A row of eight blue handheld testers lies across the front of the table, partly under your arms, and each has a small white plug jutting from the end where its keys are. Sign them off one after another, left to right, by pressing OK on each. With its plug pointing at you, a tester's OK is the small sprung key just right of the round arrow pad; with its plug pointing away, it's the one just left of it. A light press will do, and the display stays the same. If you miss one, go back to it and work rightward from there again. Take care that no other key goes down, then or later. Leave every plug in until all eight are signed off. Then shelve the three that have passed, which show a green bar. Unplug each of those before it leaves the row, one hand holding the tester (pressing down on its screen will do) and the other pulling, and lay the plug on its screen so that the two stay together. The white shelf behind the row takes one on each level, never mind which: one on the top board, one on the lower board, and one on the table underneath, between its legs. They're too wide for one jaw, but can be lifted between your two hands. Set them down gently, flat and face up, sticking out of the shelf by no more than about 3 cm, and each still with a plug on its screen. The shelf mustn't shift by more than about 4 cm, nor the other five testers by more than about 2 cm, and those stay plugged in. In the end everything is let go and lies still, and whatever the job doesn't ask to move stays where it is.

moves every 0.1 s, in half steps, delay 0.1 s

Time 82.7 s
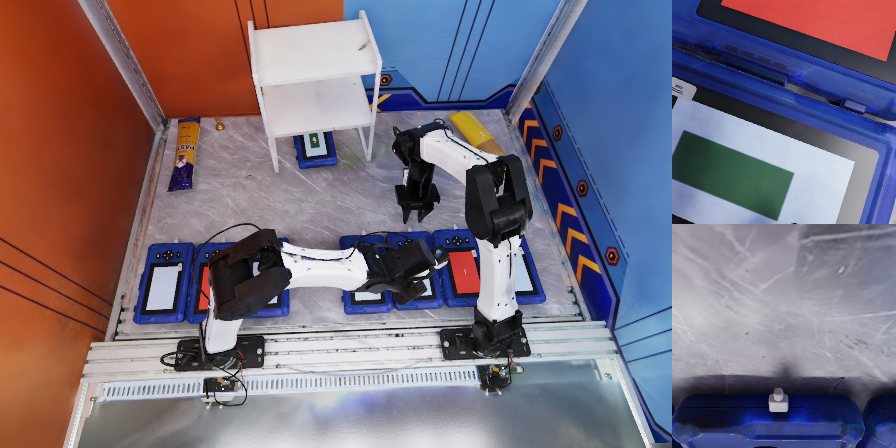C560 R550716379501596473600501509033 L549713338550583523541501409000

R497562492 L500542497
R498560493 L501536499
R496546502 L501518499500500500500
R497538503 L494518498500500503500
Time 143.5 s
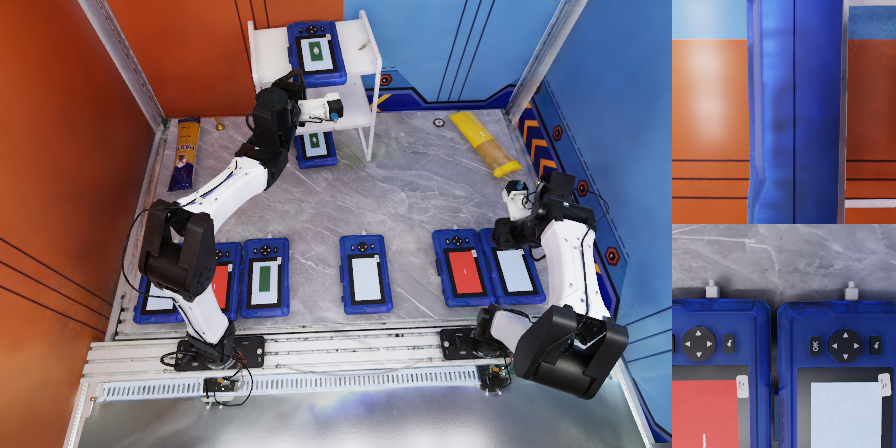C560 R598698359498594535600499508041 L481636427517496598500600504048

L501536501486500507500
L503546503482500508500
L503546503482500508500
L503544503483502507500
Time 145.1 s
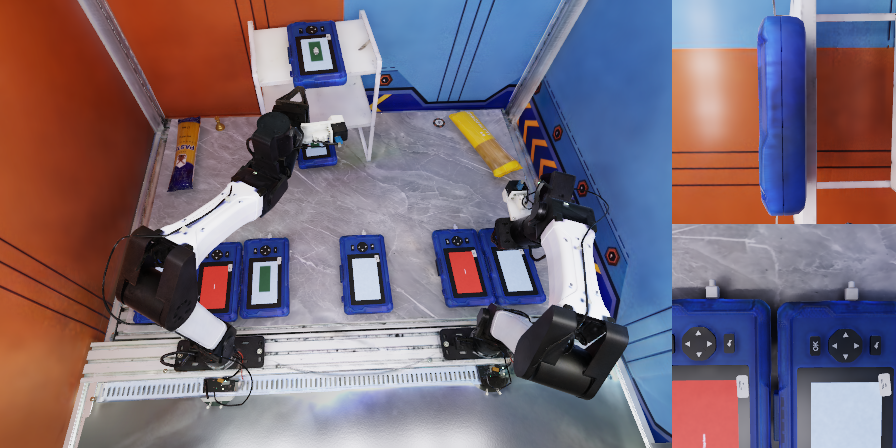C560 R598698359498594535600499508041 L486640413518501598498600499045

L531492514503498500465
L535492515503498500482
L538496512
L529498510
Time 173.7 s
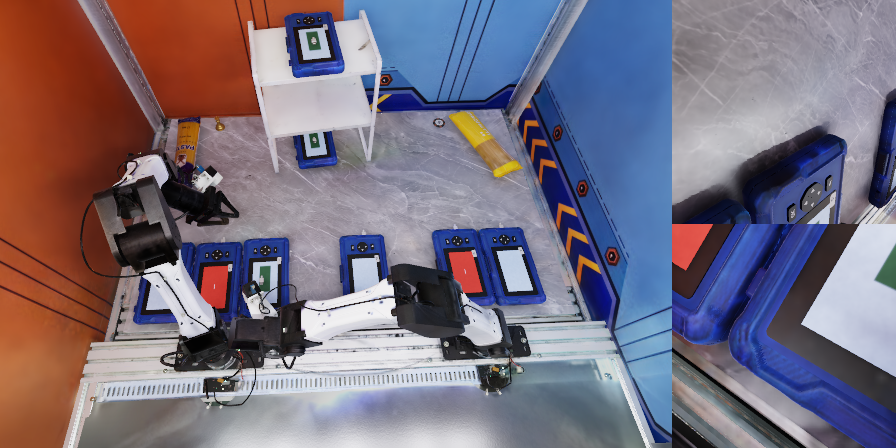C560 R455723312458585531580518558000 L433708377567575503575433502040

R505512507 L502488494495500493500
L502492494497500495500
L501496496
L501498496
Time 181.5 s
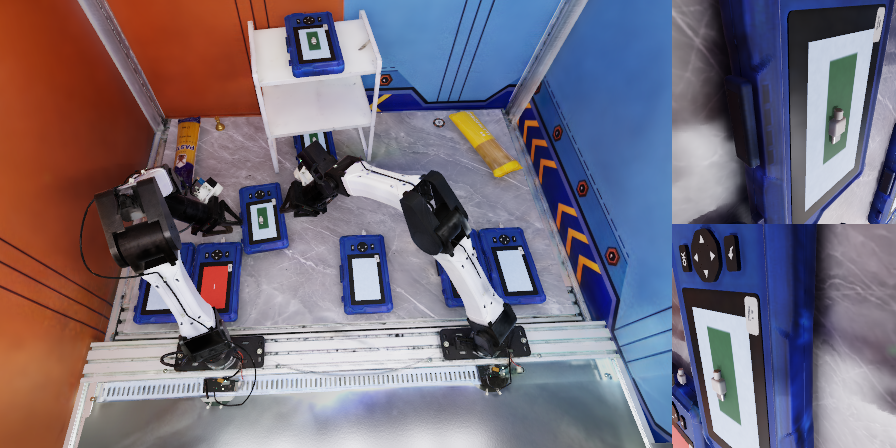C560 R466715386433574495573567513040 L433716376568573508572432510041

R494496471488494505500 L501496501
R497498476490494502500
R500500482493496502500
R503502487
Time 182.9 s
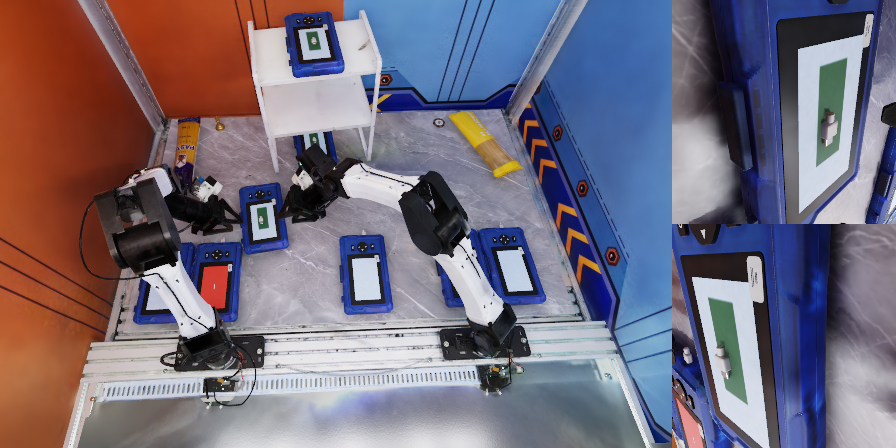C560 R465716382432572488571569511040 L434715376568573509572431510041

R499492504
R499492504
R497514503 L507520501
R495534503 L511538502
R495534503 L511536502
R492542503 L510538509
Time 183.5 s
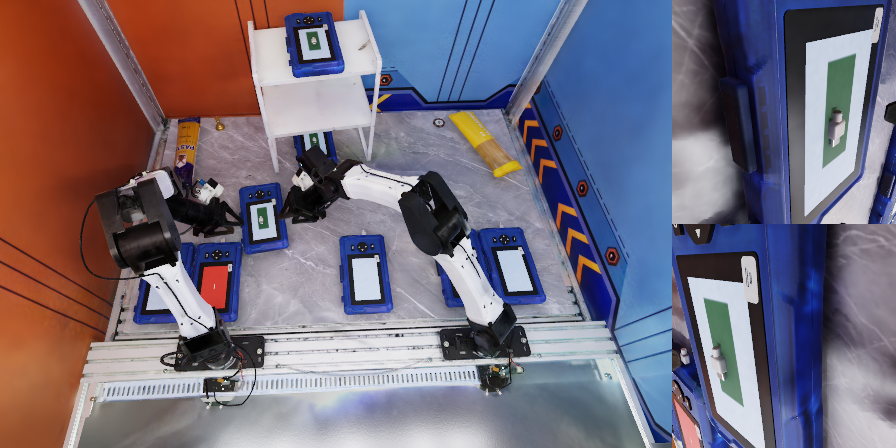C560 R465717382432572489571569512040 L435718375568573509572431510041

R489550501 L508544512
R490550499 L506540508
R491554498 L509536505
R494558498497502495500 L509530505
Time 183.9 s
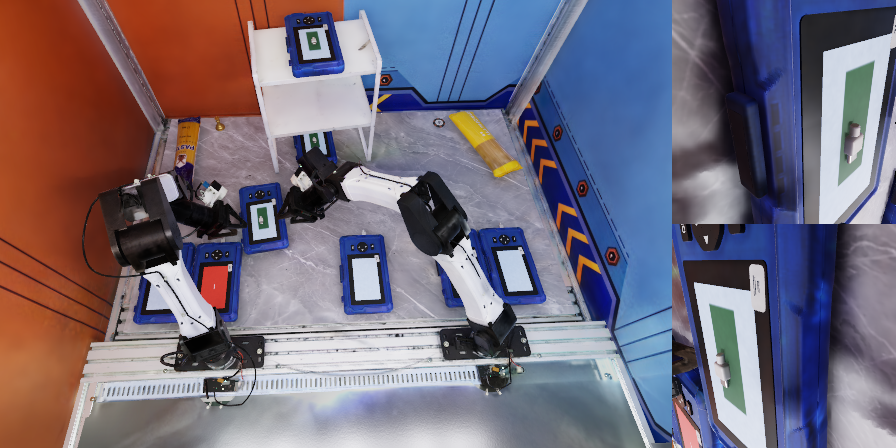C560 R464717382430571490569571513040 L435721376567573510573432509041

R493558496495502493500 L510524506
R490554496495502493500 L514522505
R486548495496500496500 L517520505494500495500
R481542494 L520520502494500495500
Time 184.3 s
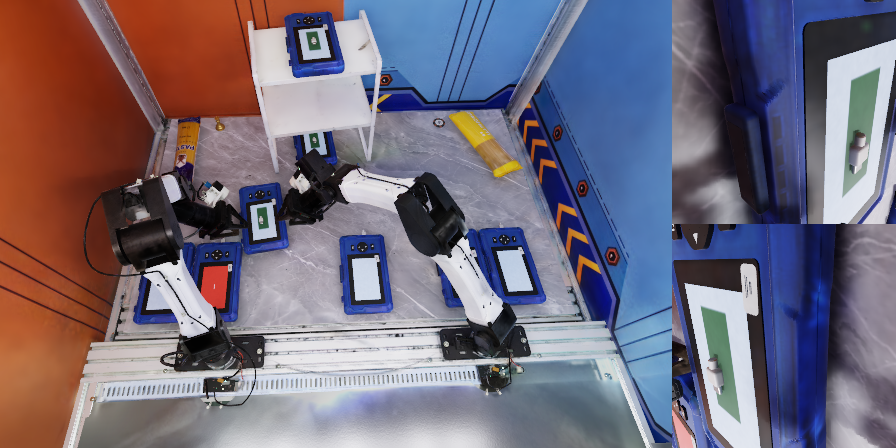C560 R463719382430571490570570513040 L436722376567573511573432508041

R479532497499498501500 L520518502495500493500
R477526501 L517518502494500495500
R477522501 L516514503495500493500
R476520500499498504500 L514512502495500493500
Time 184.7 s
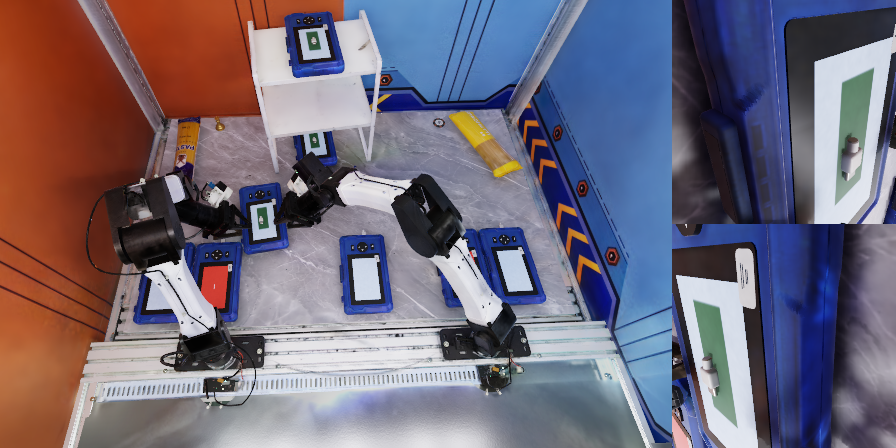C560 R461720381430571490570571513040 L438722377568573510572431508041

R479522500 L516512503497500492500
R480522498 L516512503497500492500
R480522498 L516512503495500493500
R480522498 L516512503495500493500
R480522498 L516512503497500492500
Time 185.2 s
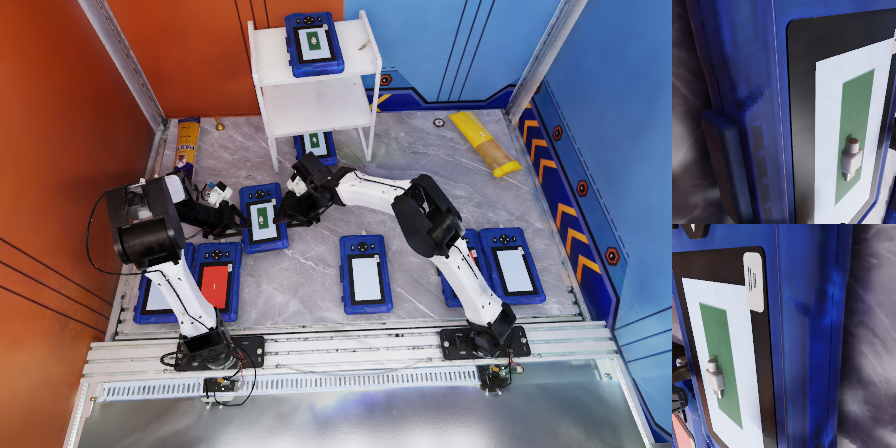C560 R461720381430571490570571513040 L438722377568573510572431509041

R480522498 L514512502497500492500
R480522498 L514508502498502493500
R481516497502496504500 L516504500498502493500
R483510493503494505500 L516504500498502493500
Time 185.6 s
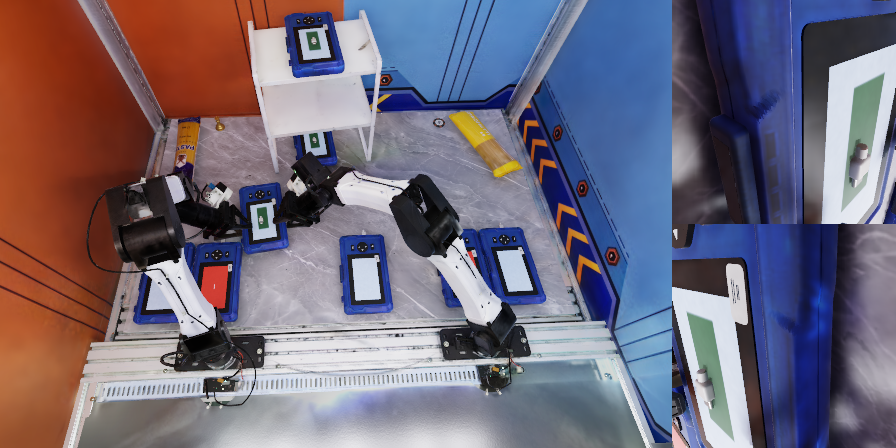C560 R461722382431572490571570511040 L438723377568572510572431509041

R484502491503494505500 L514502499498502493500
R500500500500500500500 L500500500500500500500
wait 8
R496502496501498501500 L506502500
R491502492 L508506499499502499500
R491504492501496501500 L508506499
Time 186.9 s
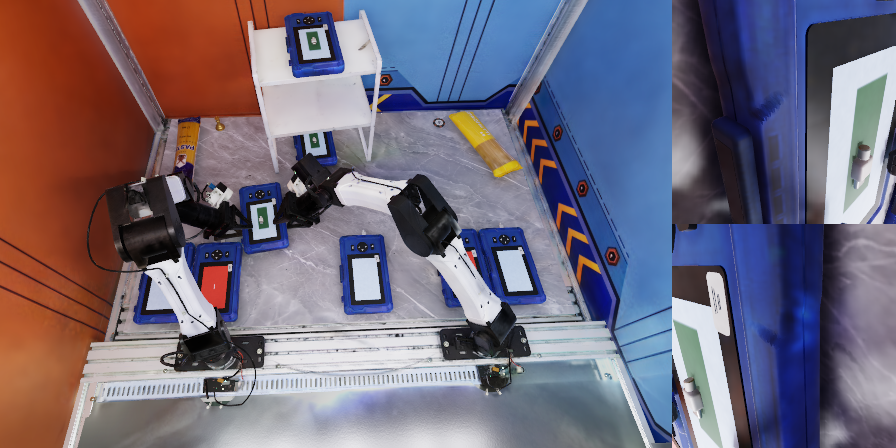C560 R461723382431572490571570511040 L438723377568572510572431510041

R485500490502496504500 L511504499500504497500
R481496488502494507500 L514502499498504496500
R479494487502494507500 L516500500500504494500
R481494488502494507500 L516500500500504494500
R481494488502494507500 L514502499500504494500
R481494488502494507500 L516502500500504494500
R481494488502494507500 L514502499500504494500
R481494488502494507500 L516500500500504494500
R481494488502494507500 L516502500500504494500
R479494487502494507500 L514502499500504494500
R481494488502494507500 L514502499500504494500
R481494488502494507500 L516500500500504494500
R481494488502494507500 L516502500500504494500
R481494488502494507500 L514502499500504494500
R479494487502494507500 L514502499500504494500
R481494488502494507500 L516500500500504494500
R471470488504492511500 L520488502499504492500
R464448487504490517500 L523474504499504489500
R465432491500490516500 L522456509495504488500
R464416495497490516500 L522440511492502488500
R466400496492490515500 L522426514488502487500
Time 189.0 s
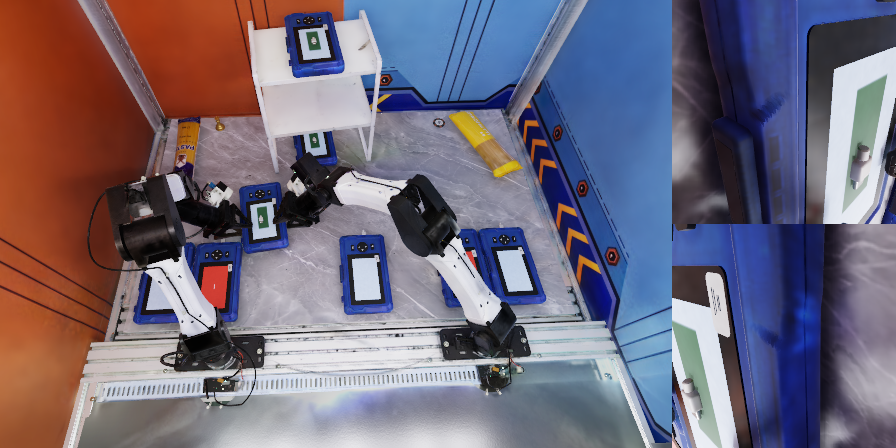C560 R460722383432573489572569510041 L438722378568573508572432510042

R470390498490490515500 L523418510485502484500
R473398495490490518500 L527428503483502483500
R474410487490488518500 L529442491482502484500
R476432479493488517500 L533462481483502483500
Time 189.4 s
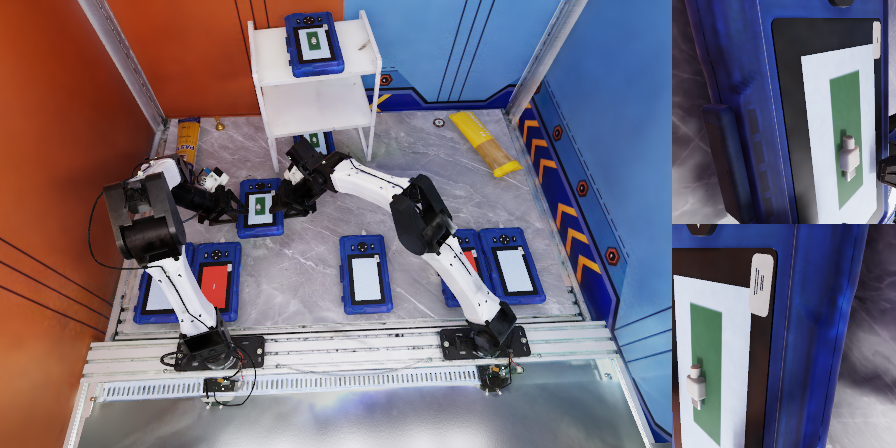C560 R459714386433573488573568507041 L437713383568573507572432511042

R476444476493488517500 L531472480485500484500
R477456477495488517500 L530480481486500485500
R478460480495490517500 L527484484489500488500
R478464483497490516500 L523488486491502489500
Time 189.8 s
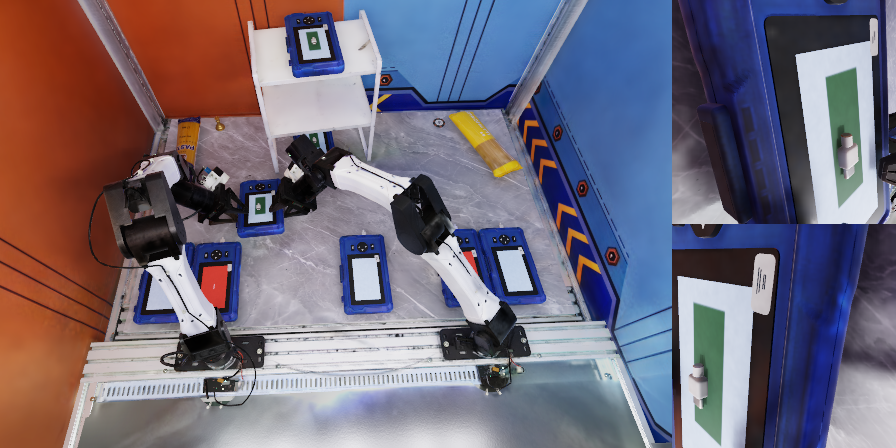C560 R460714385434574485574567506041 L437713382569573505572431513042

R481468483497490516500 L523490486491502489500
R482472484498492514500 L520494486491502489500
R484474485498492514500 L520494486492502491500
R484472485498492514500 L519492488492502491500
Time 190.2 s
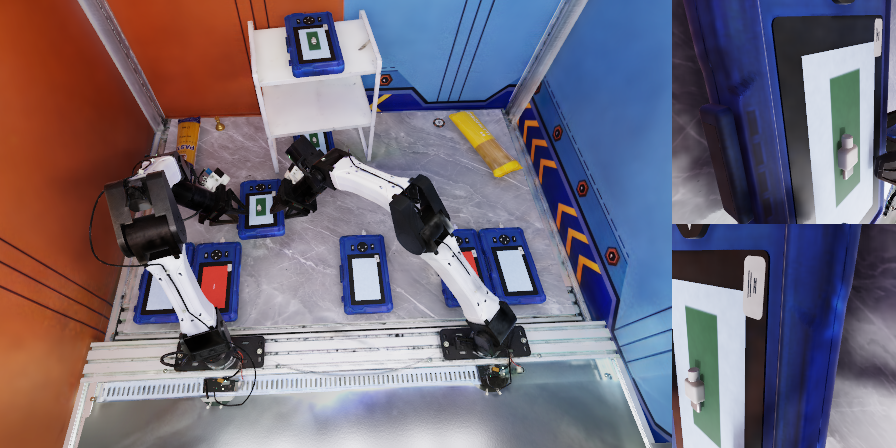C560 R460715385434574485574567505041 L437714381569572504571431514042

R484470485498492514500 L519490488494502492500
R482470487498492514500 L519490488494502492500
R482470487498492514500 L519488488494502492500
R482470487498492514500 L519488488494502492500
R482468487498492514500 L519488488494500492500
R482468487498492514500 L518488489494500492500
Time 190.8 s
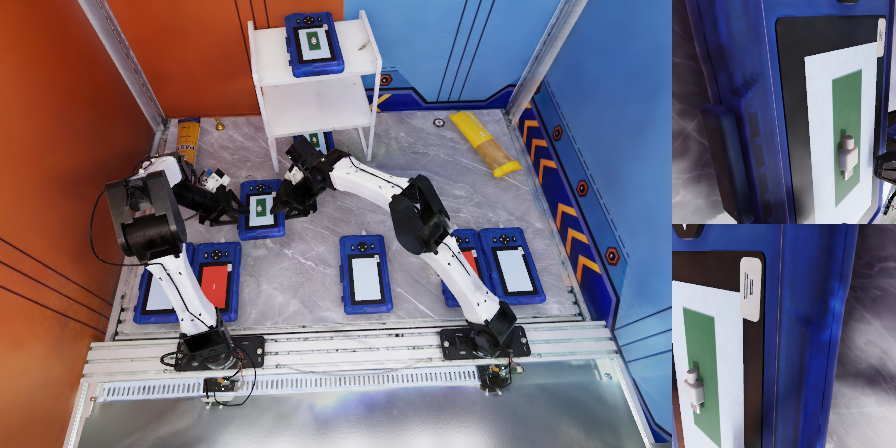C560 R460715385434574484574567505041 L438714381569572503571431514042

R482468487498492514500 L518488489494500492500
R482468487498492514500 L518488489494500492500
R482468487501492514500 L518490489494500492500
R482468487501492514500 L518488489495500490500
R482468487501492514500 L518488489495500490500
R481468488501492514500 L518490489497500492500
R482466490501494514500 L516488490497500492500
R481466491502494513500 L517488493497500492500
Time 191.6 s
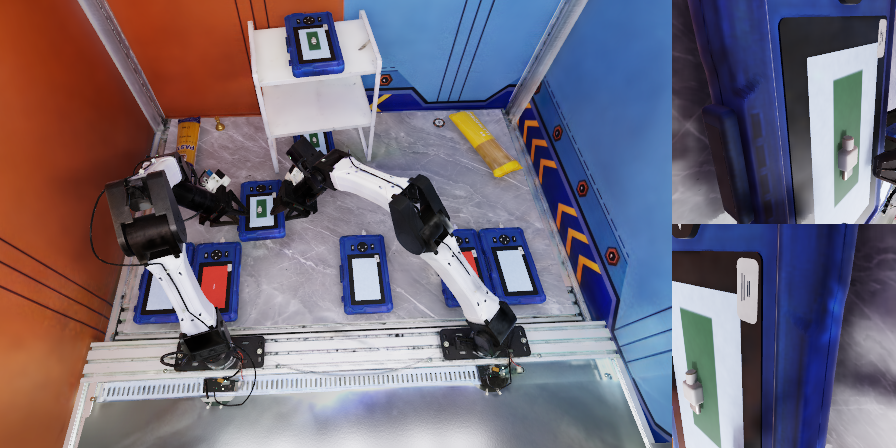C560 R460716384434573483574567504041 L438715381569572503571431515042

R480466493504494514500 L517488493497500492500
R481464494504494514500 L515488495498500493500
R481464494504494514500 L515488495498500493500
R481464494504494514500 L515488495498500493500
R481464494504494514500 L515488495498500493500
R481464494504494514500 L515488495498500493500
R481464494504494514500 L515488495498500493500
R481464494504494514500 L515488495498500493500
R475450492504494517500 L518476495498500490500
R470434489504492520500 L520464496499500489500
R460434488504494520500 L510466495498502490500
R451434486506496521500 L500466494498504490500
R432434483508500521500 L481470494498506490500
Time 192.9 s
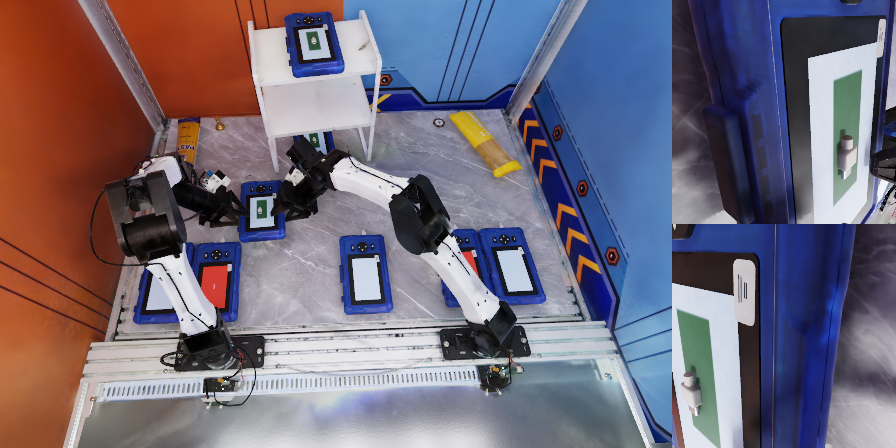C560 R460715384434573482574567503041 L438713381569572502571431515042

R417436480508502521500 L464478489498508490500
R407438479511502521500 L455486487497508492500
R404444482512504519500 L455490487497508495500
R418450484511502518500 L471490488497510495500
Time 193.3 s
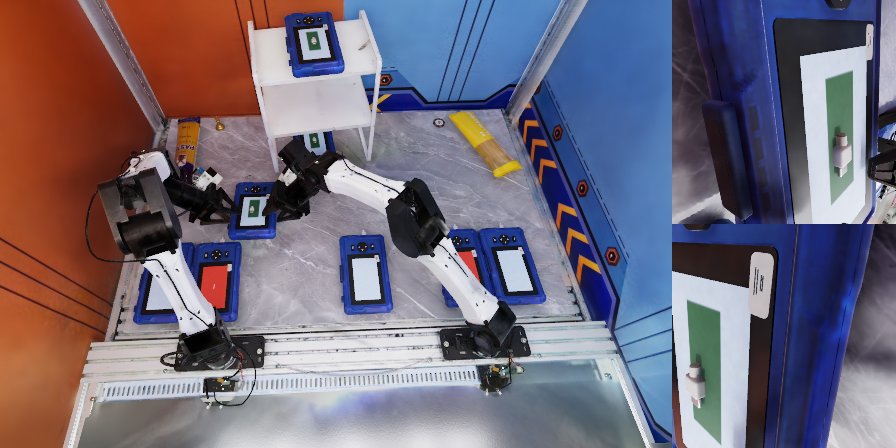C560 R453713381432572484573568500041 L430712380570571500570430513042

R433452489511502518500 L484488488495508493500
R446452492512500516500 L498486487494506492500
R454452494512498516500 L505486486494502492500
R456454496515496516500 L508488485494500492500
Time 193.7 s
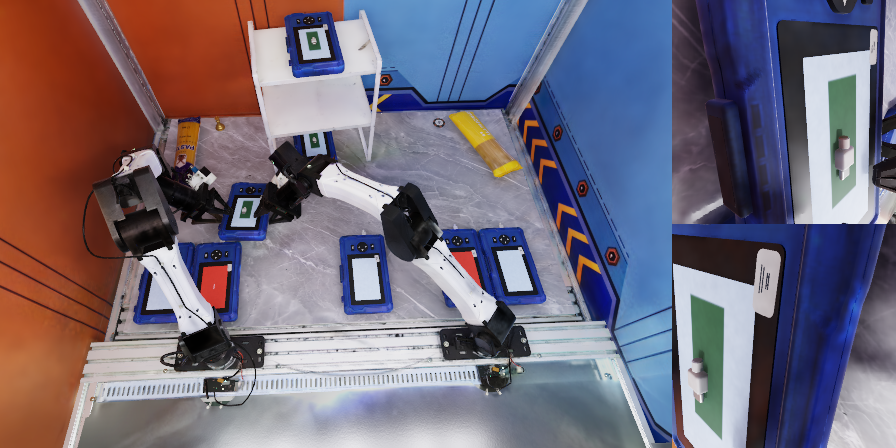C560 R450713381432572485573568497041 L427712381570572498572431509042

R457458494515496516500 L509490484494500492500
R460470491518496516500 L510500480497500492500
R461480487521496516500 L510512477498500493500
R464492487522498514500 L508520475500500494500
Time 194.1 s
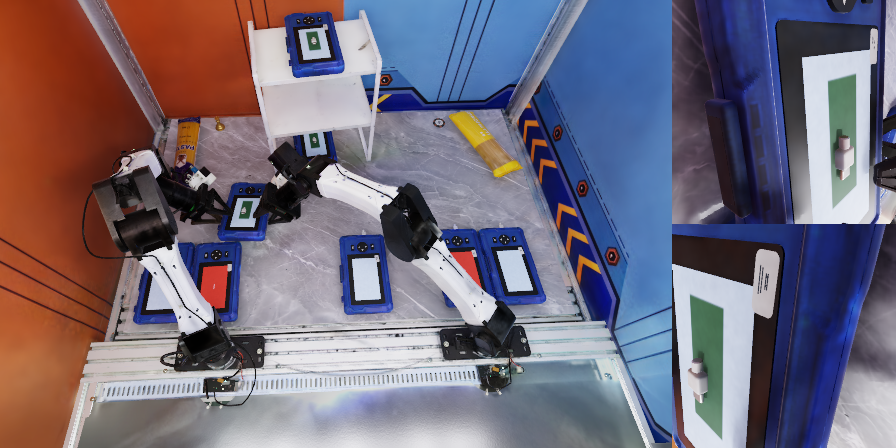C560 R450716380433572484573568497041 L427714380570572498571431509042

R468486491522498514500 L504520480504500496500
R500500500500500500500 L500500500500500500500
R500500500500500500500
hold
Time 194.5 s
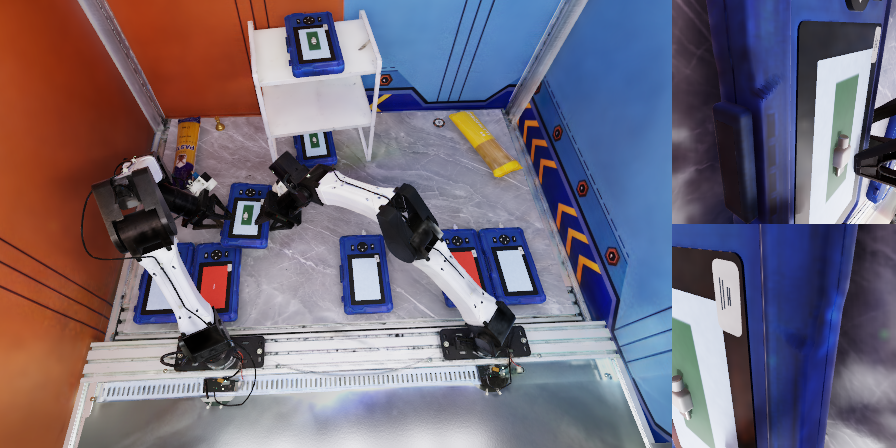C560 R450719379433572485573568498041 L427715378571571499571430509042

hold
hold
hold
hold
hold
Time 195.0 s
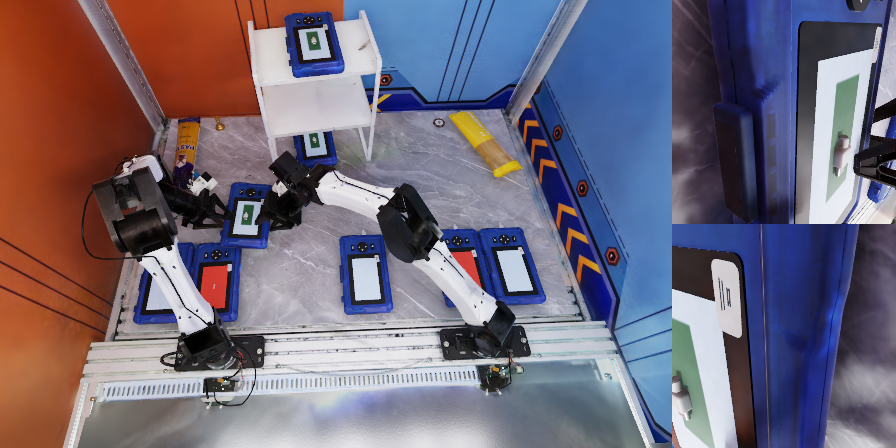C560 R450719379433572485573568498041 L427715379570571498571430508042

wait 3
R499496499 L499506499
R499494499 L499510499
R499492499 L499516499
R500488500 L497522497
R503486500 L496526499
R503486500 L494528498
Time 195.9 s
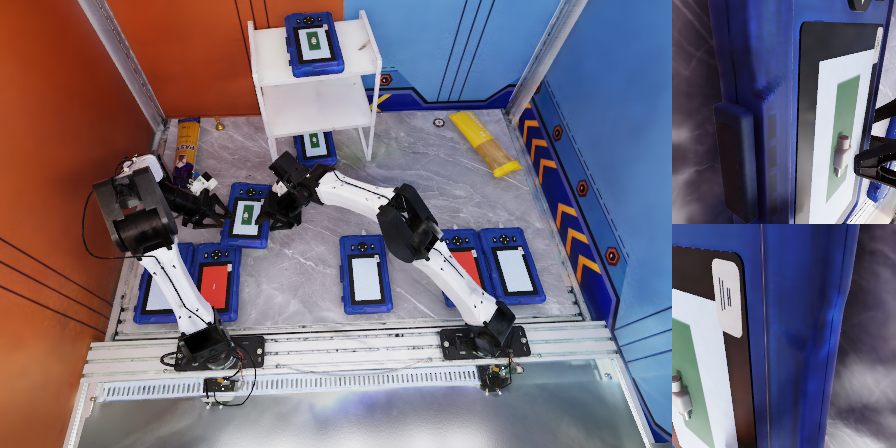C560 R450719379433572485574568498041 L427716379570571497571430509042

R510486501 L489528498
R516486500 L481528497
R520482504511504502500 L473518497504502504500
R523478507521510503500 L464504495509504508500
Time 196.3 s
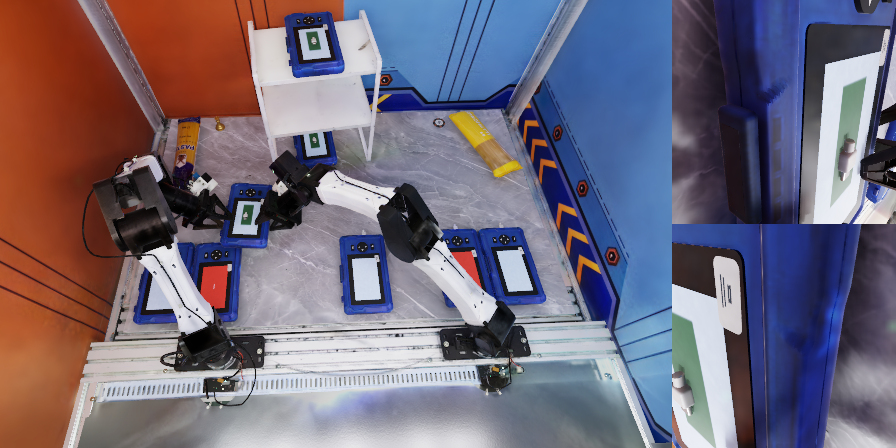C560 R450719378432571484572569498041 L427717379571570497570429510042

R523478510521510500500 L466502494509506508500
R526452515517510496500 L461476495508504509500
R531430525511512494500 L459450498508502509500
R534432528509512492500 L460456497506500511500
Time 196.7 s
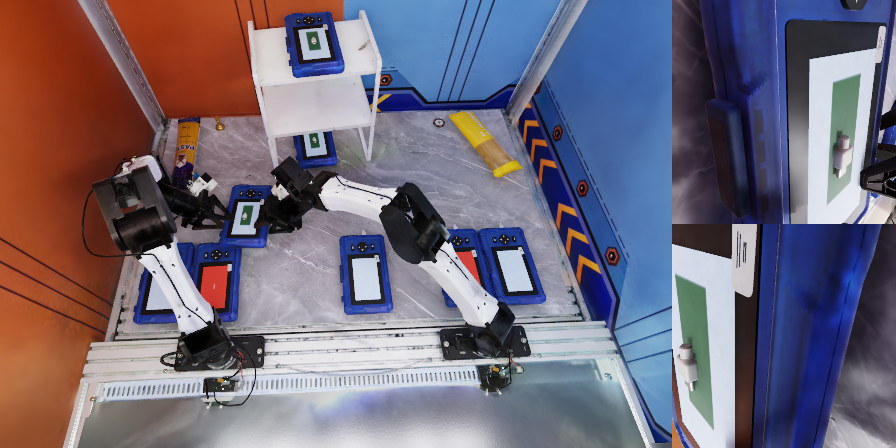C560 R450718376430570487570571502041 L427714379572569496569428507042

R533436529511512494500 L464472495506500511500
R532448531509512492500 L465486491506500511500
R536470529506512490500 L464492495509500514500
R537482527505512488500 L462494498511502515500
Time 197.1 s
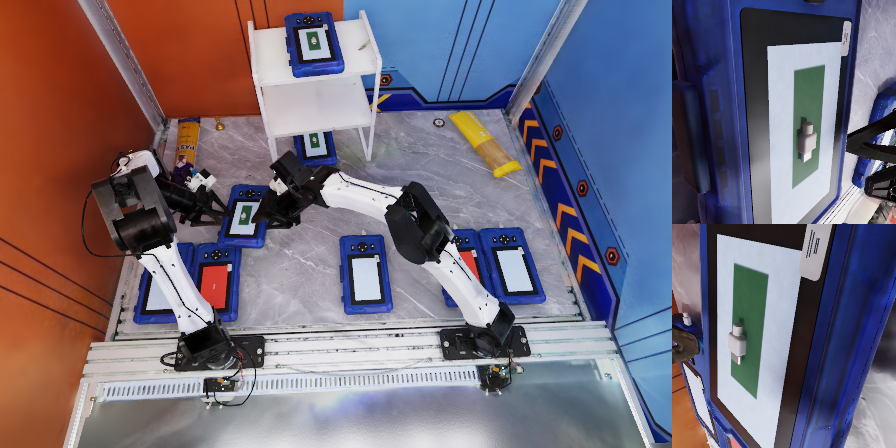C560 R449711376428568488568573504041 L428711378574567495567427509042

R537486527505512488500 L460496500512502516500
R537488527503512487500 L462498501510502516500
R532498521503510487500 L470500500508502515500
R528512517501508487500 L482504503506502511500
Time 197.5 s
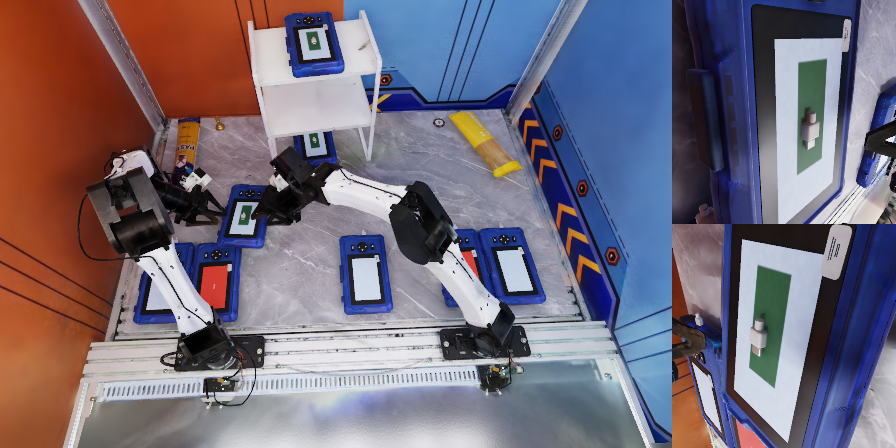C560 R451707377428569492569572504041 L424710378571570498570429507042

R520520510498504490500 L490506502502502507500
R511516502498502493500 L496506502
R503512497 L499504501
R498508496
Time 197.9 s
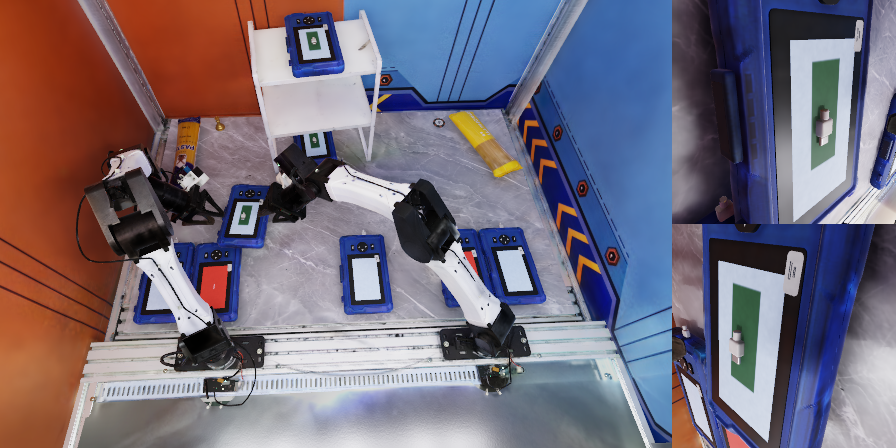C560 R454709379431572494572569502041 L422710378569573498573432505042

R497506497
R497506497
R497506497
R497506497
R497506500
R497506500
R499506501
R497506500
R497504500
R499504499
R497504500
R500500494512492495500 L494490498499500507500
R501496490525484490500 L486476495500500516500
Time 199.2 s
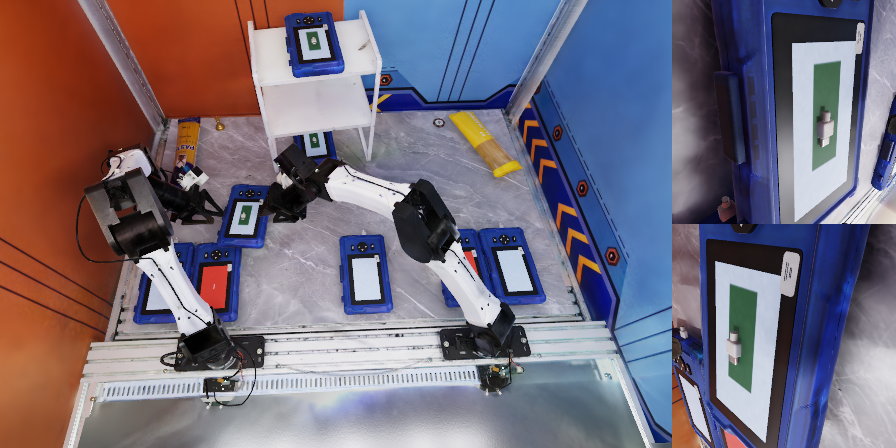C560 R454709379431572494572569503041 L422710378568573498573432505042

R502494486536478484500 L478464494499500523500
R503492479543476479500 L474452490499500528500
R504490477545474476500 L471440488501500533500
R510488480548474476500 L471438485499500534500
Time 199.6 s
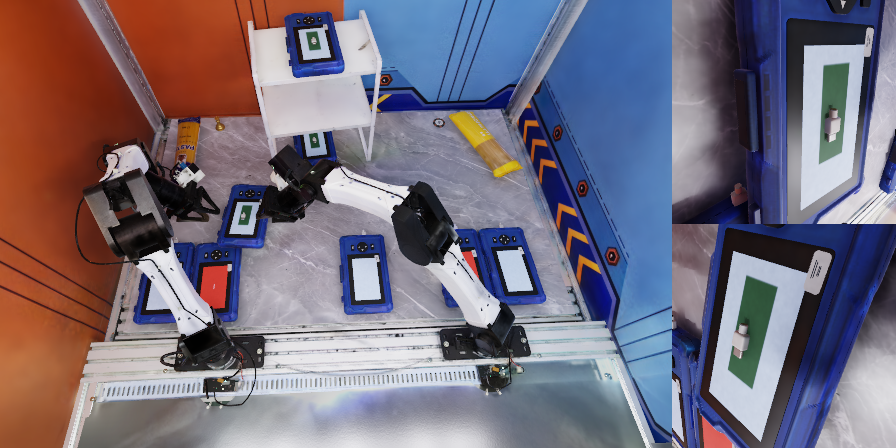C560 R453709377437577499575562523041 L418706379561580498579440506042

R513478485548474476500 L471442482498502536500
R516474488550476477500 L473446482496502534500
R513464488551476478500 L482462481496502526500
R512456487553474480500 L489472485495502517500
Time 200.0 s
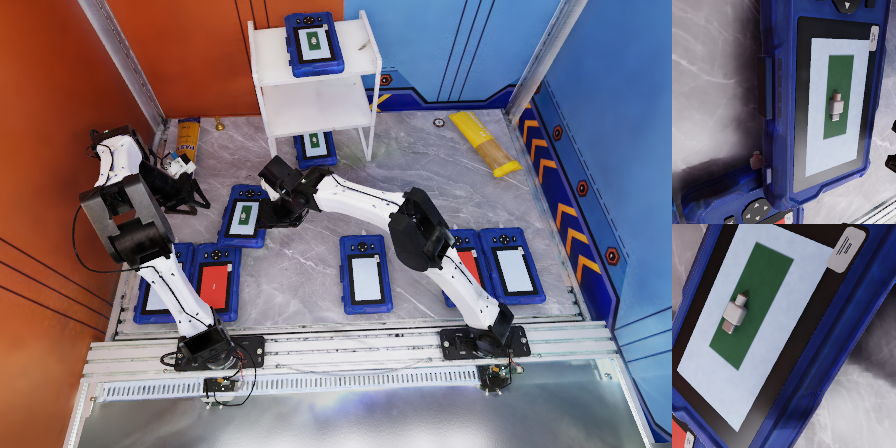C560 R453711374444583506577548542041 L415699378550587498587450506042

R513454485553474480500 L495482488498502511500
R516456485553476480500 L498486490499502507500
R519464485552476477504 L499488492500502506500
R520470486552476477500 L499488492500502506500
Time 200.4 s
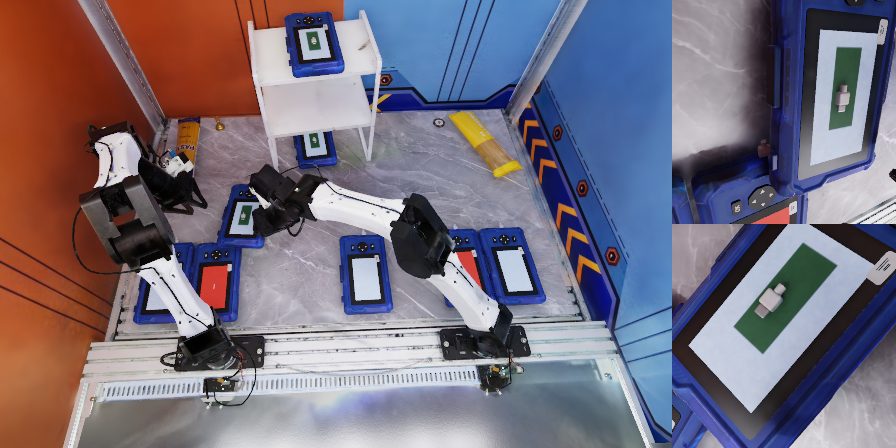C560 R453708370451585519572527564042 L414698377547588497588453507042

R516472488552476477500 L500488494502502507500
R515470489553476480500 L501488496
R514464491553476483500 L501494499
R511460491554476484500
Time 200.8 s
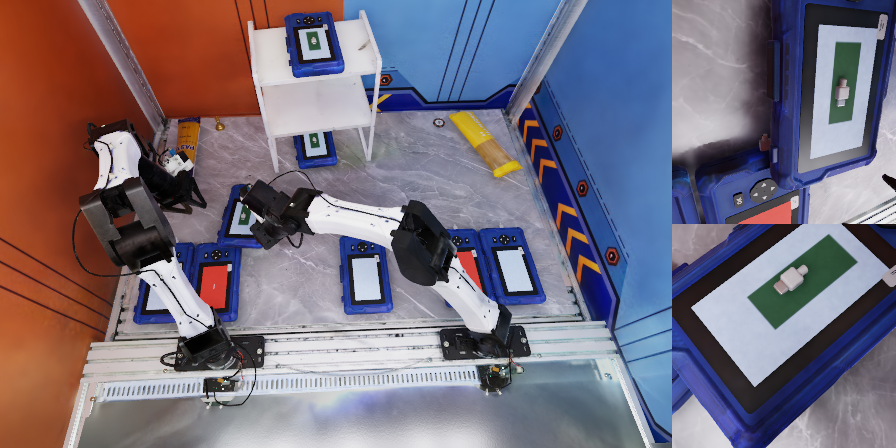C560 R454709366457585531563504578044 L414696377544590497590456505042

R509456492554478484505 L499506499
R507456493556478485505 L500506500
R507460493554478484500 L500506500
R508462491554478484500 L500506500
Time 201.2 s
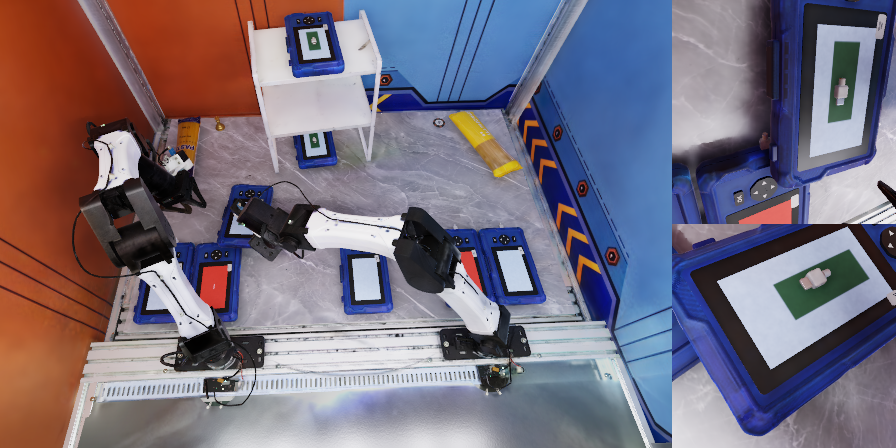C560 R454709363460581543550480584049 L414696377544590497590457505042

R507462493553478485500 L500506500
R508462494554478487500 L500506500
R505462494554478487500 L500504500
R504462496556478488500 L500504500
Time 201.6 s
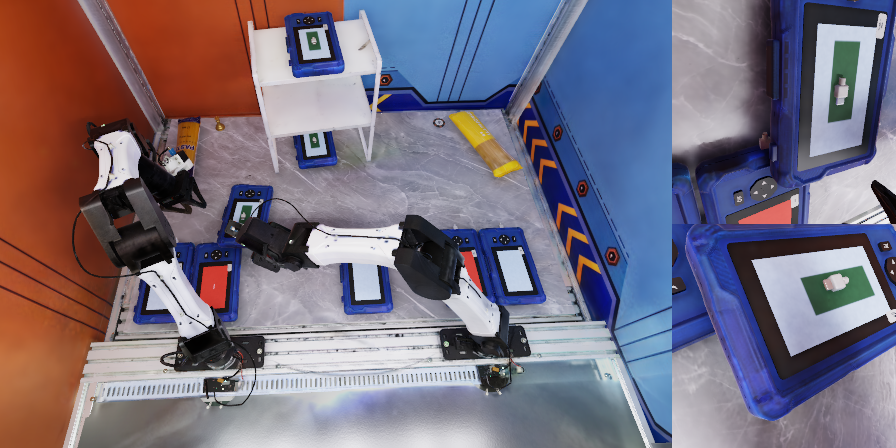C560 R455710360461574555534457583049 L414696377544590497590456506042

R501466499555478490506
R501468501555478490506
R500468506555478490500
R499466507555478490500
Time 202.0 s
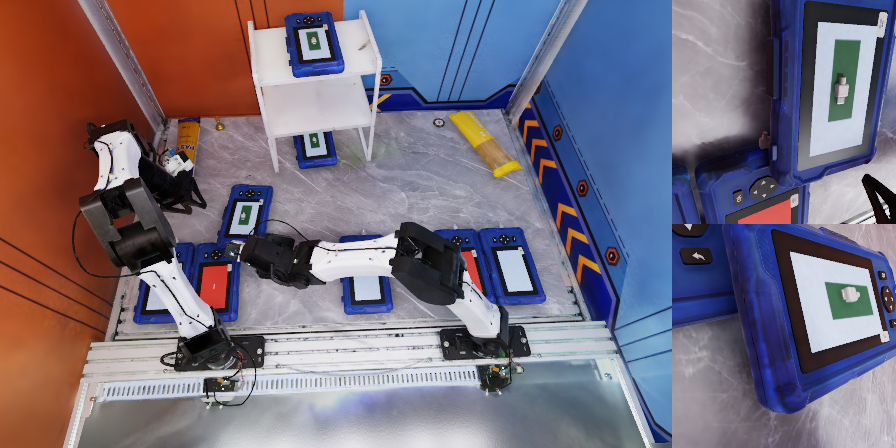C560 R456713359459565564517436575054 L414696377544590497590456506042

R498466506553476491500
R496466507553476491500
R496468507553476491500
R495470509553476491500
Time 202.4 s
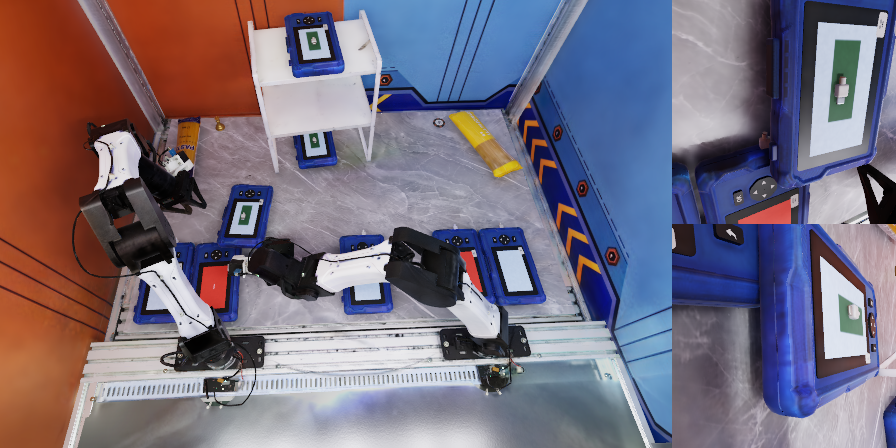C560 R456715359455555570501422562054 L414696377544590497590456506042

R495476506546482493500
R496486504539486495500
R499498501525492498500
R503516500517496499500
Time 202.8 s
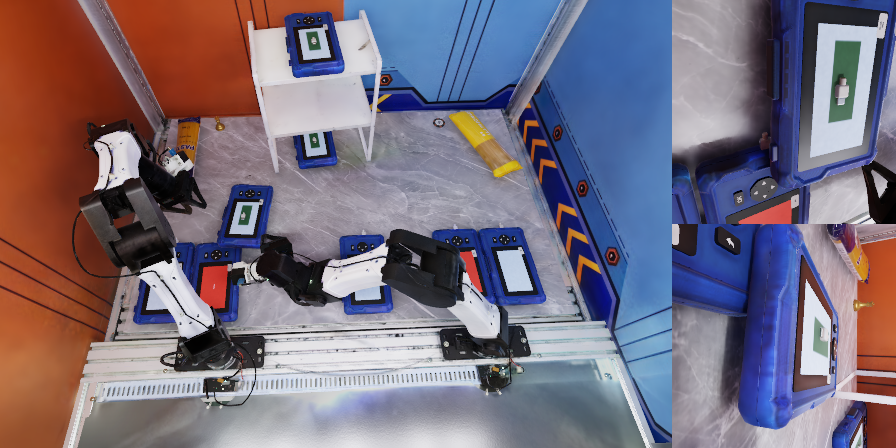C560 R454712361447541574492410543054 L414696377544590497590456506042

R507520498510500498500
R510516498506502500500
R510510498
R511510496
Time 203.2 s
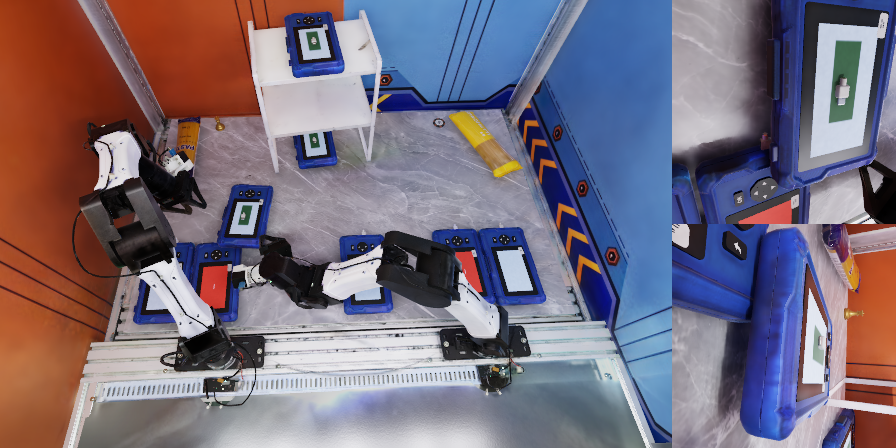C560 R454713361446539575491409540054 L414696377544590497590456506042

R513512498
R513512498
R511512496
R507508498
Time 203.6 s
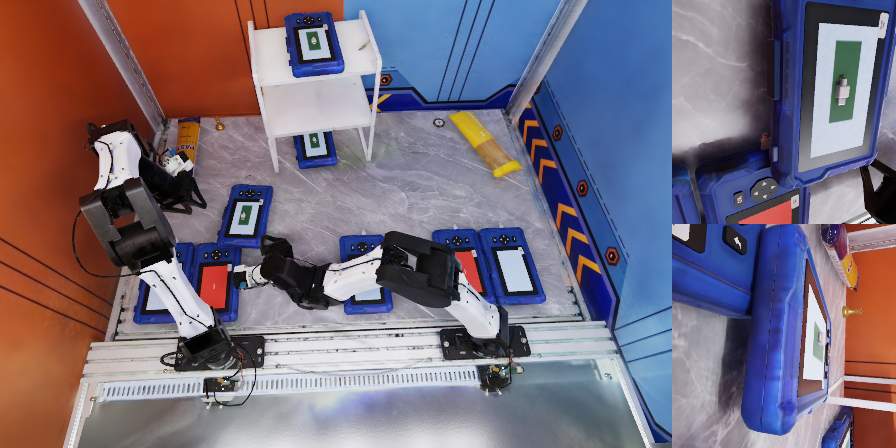C560 R455714361447538576491409540054 L414696377544590497590456506042

R503504500
hold
hold
hold
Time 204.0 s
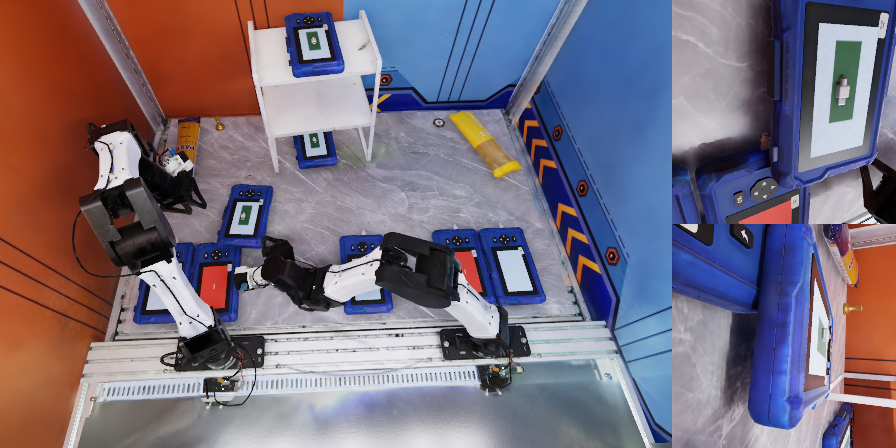C560 R455715361447538576491409539054 L414696377544590497590456506042

hold
R494514516503500500500
R486524533507500501500
R477528547513498498500
R467514556515496495500
R463486550518494497500
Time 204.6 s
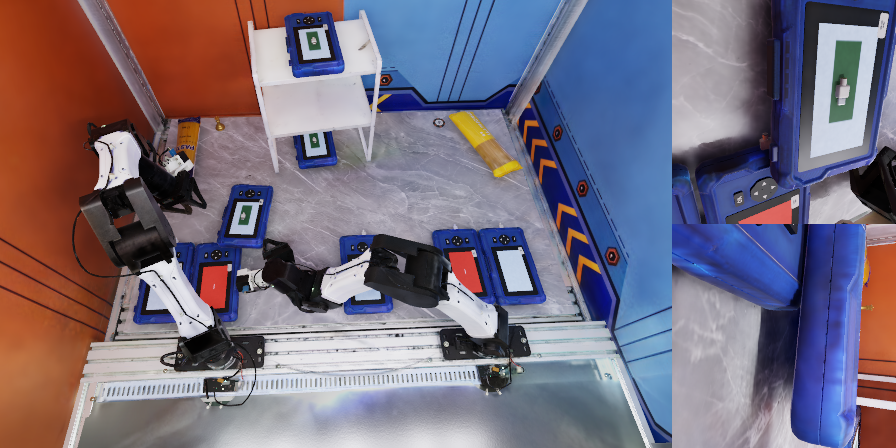C560 R453721364448536578489407536054 L414696377544590497590456506042

R470488540517492493500
R479484521517492496496
R484478512514494499500
R487472512513496506487
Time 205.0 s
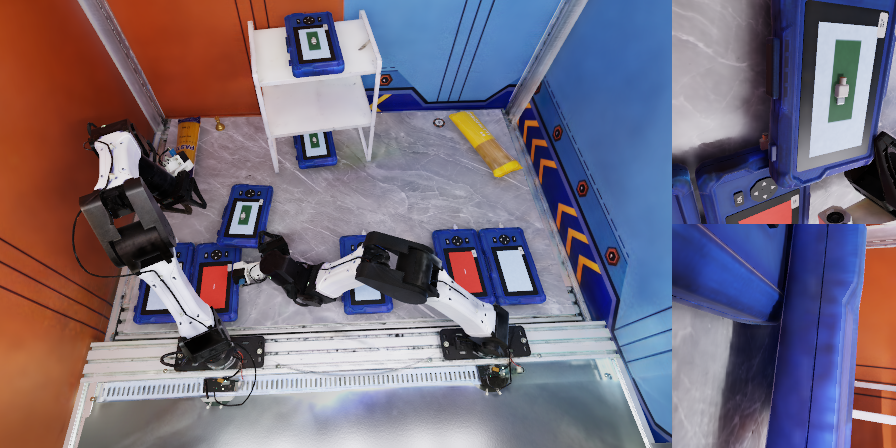C560 R451721369448532579486405529051 L414696377544590497590456506042

R488464513511498512489
R491464513511500515484
R495468514508502515489
R498476514506502511464
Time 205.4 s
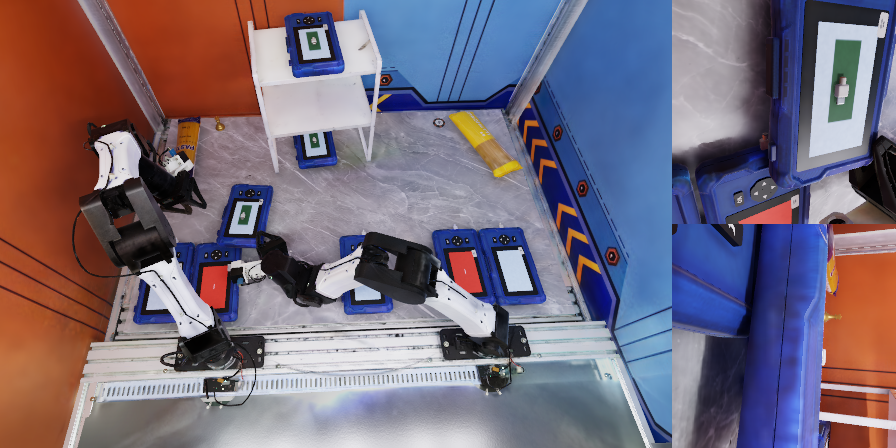C560 R450719369446527580490404526031 L414696377544590497590456506042

R498470514506502511469
R499478513503502508472
R501490511500500503473
R502496510500500500473
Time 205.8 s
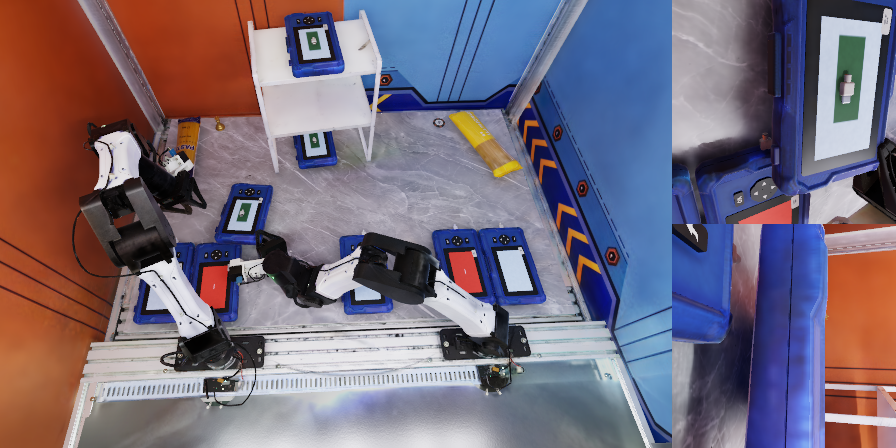C560 R449716370445522581495403523027 L414696377544590497590456506042

R502496510500500500474
R502490507507500501490
R500482506514500502490
R501464501530500502490
R500444497544502504490
R500434497544502507490
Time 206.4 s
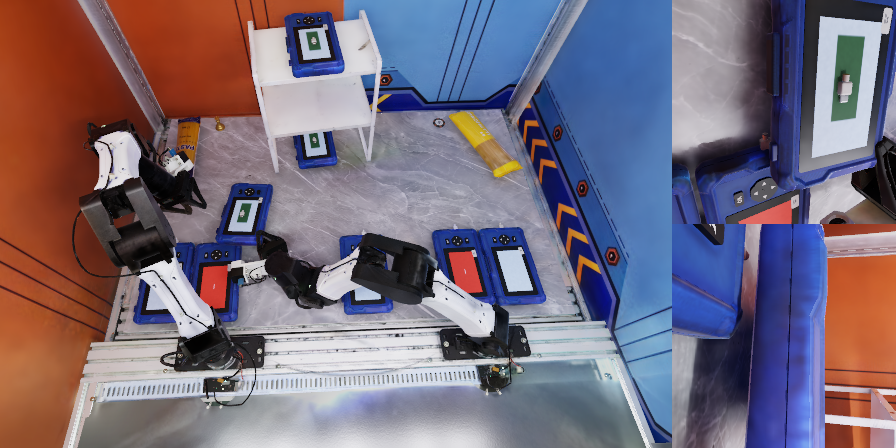C560 R450717370444518581490402516027 L414696377544590497590456506042

R499420499542504513490
R499426499532504512490
R499428499524504516490
R499430499517504517490
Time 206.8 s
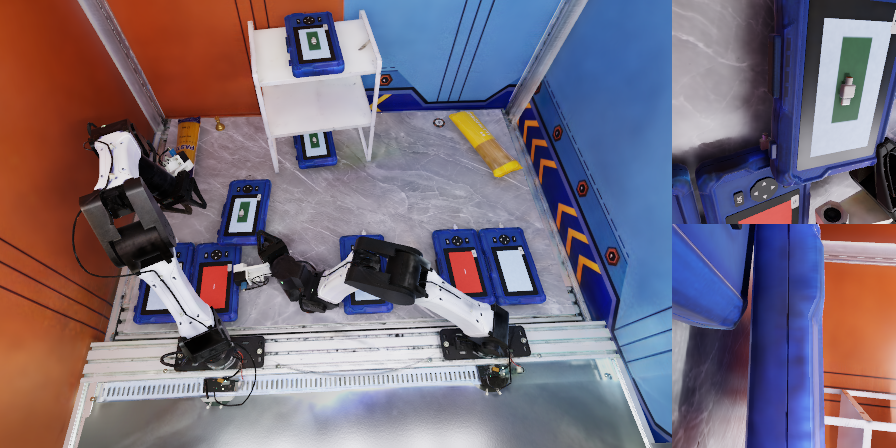C560 R450716370444510582488401504027 L414696377544590497590456506042

R497432497514504518490
R496434499512504519490
R496434499512504519490
R496436499511504521490
